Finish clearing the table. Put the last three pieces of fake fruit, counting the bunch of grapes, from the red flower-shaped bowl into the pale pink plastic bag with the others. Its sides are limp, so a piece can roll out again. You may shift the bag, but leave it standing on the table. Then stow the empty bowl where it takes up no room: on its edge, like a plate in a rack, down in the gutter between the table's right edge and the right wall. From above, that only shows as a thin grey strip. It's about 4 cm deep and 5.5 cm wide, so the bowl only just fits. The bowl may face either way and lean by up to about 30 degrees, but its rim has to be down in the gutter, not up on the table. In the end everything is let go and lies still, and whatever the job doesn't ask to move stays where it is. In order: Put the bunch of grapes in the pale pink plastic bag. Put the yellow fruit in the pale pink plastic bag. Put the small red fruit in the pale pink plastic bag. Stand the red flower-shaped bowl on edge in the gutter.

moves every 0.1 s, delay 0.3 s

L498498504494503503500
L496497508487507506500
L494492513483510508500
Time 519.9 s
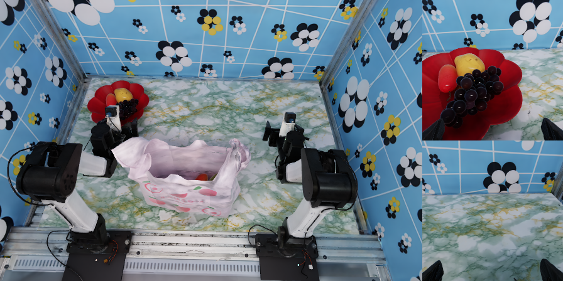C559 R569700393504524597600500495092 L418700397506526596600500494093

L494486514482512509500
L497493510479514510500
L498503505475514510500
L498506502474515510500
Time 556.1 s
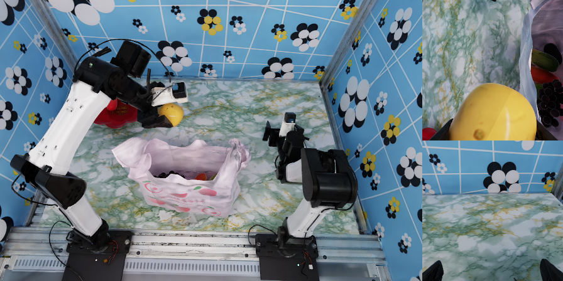C559 R569700393504524597600500495092 L474649361553583515509512401071

L509500483497496499500
L508501484498497500500
L508499486499498499500
L505499490500498499500
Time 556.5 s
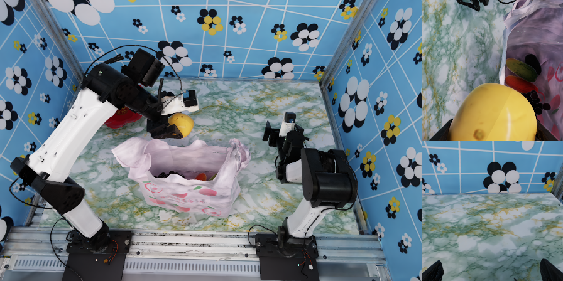C559 R569700393504524597600500495092 L480650352554584508510504401071

L503498492500498499500
L503497493
L503497493501499499500
L503498493
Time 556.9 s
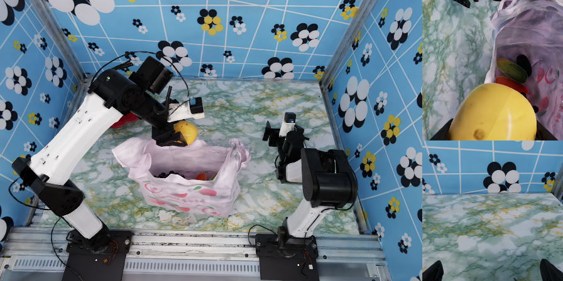C559 R569700393504524597600500495092 L483651347552585505510500401071

L503498493501499499500
L501498495
L500496498502499498500
L499495499503499498500
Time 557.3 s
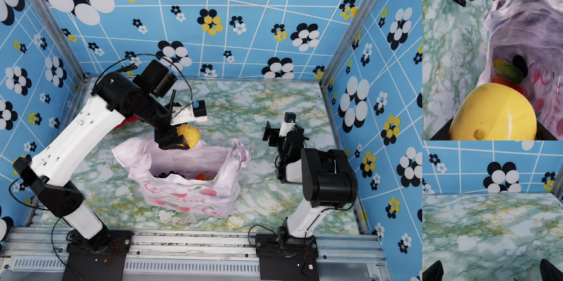C559 R569700393504524597600500495092 L485652345551586504511498401071

L498495500503499498500
L499495500503500498500
L498495500503500497500
L499495500503500497500
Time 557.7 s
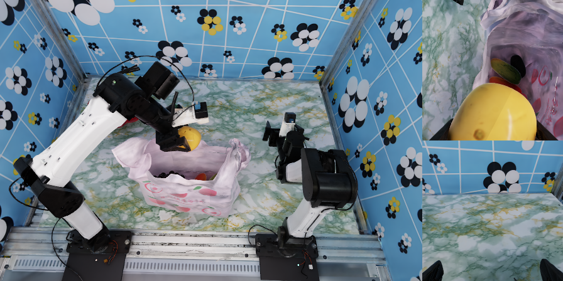C559 R569700393504524597600500495092 L485653344551586504512497401071

L500495502503500498500
L502496504502500498500
L503499504
L502499503
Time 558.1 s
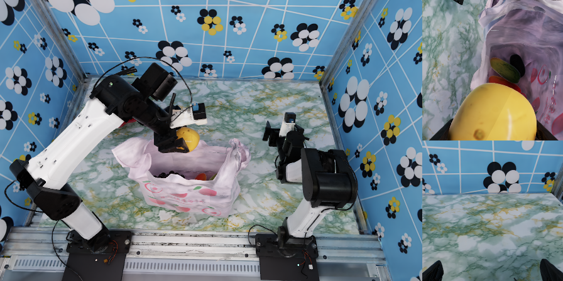C559 R569700393504524597600500495092 L484652343552585505512498401071

L502500502
hold
hold
L505511491497501503500
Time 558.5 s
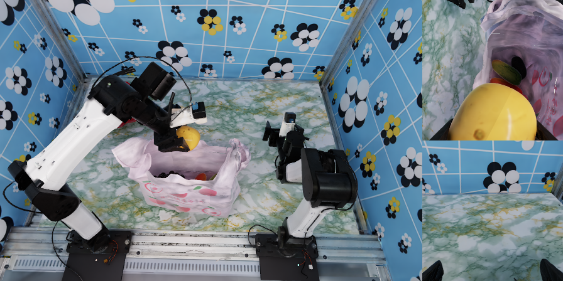C559 R569700393504524597600500495092 L484651344553585506512499401071

L510521481493502506500
L513529474490502508500
L510539475489501512500
L507545480489499515500
L504544487490498515500
L502547489493497514500
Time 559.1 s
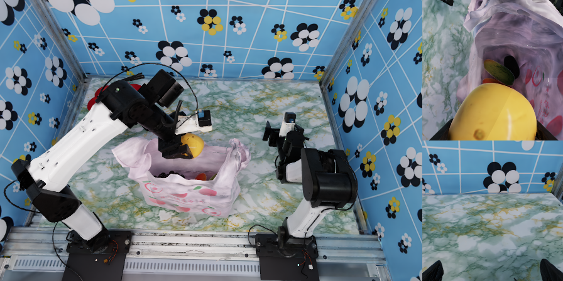C559 R569700393504524597600500495092 L488656337549587499508494400071

L498549491497496512500
L497548491499495511500
L499545495504496509500
L503539501509497507500
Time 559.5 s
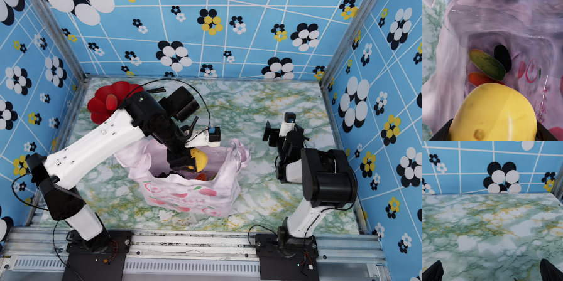C559 R569700393504524597600500495092 L489670333536593492510488401071

L503536503512498506500
L504533507512499505500
L504529509512499505500
L504524510510500504500
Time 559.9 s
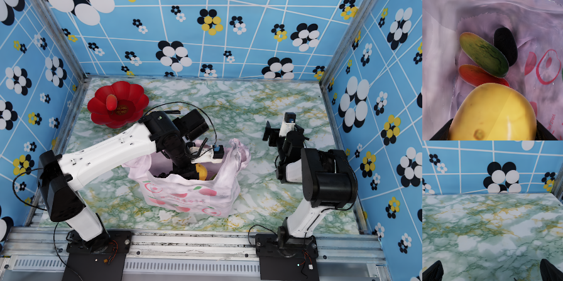C559 R569700393504524597600500495092 L489685331526596496512492401071

L504523508508500505500
L501519505505500505500
L499521503503500506500
L497521501502500506500
